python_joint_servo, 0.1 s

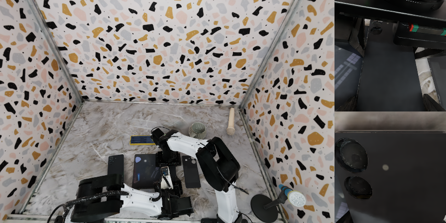R joints 42 115 78 -54 0 38, 269 -62 18, 0 -1 -100, 7 -100 1, 80. L joints -83 120 67 -22 -56 -85, 189 -66 34, 85 -4 -53, 8 -98 20, 78. Camera -99 -40 831, 68 -1 -74, 1 -100 3
right.servo_j([0.734, 2.013, 1.366, -0.934, 0.000, 0.668])
right.gripper.move(0.080)
left.servo_j([-1.443, 2.091, 1.170, -0.383, -0.981, -1.486])
left.gripper.move(0.078)

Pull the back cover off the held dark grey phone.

right.servo_j([0.734, 2.042, 1.340, -0.909, -0.005, 0.668])
right.gripper.move(0.060)
left.servo_j([-1.440, 2.054, 1.156, -0.369, -0.960, -1.504])
left.gripper.move(0.067)
